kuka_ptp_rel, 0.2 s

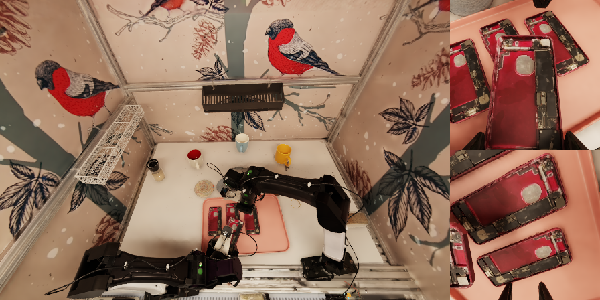R joints 51 110 88 -65 0 -10, 234 -16 94, 2 3 -100, 88 -48 0, 22. L joints -92 61 25 -27 -39 -51, 103 84 79, 62 -35 -70, -50 -87 -1, 66. Camera -104 80 863, 67 -4 -74, -11 -99 -4

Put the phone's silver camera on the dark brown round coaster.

R: PTP_REL {A1 3.66, A2 0.30, A3 -1.04, A4 1.33, A5 -0.03, A6 2.98}
R: GRIP(21.4)
L: GRIP(25.4)
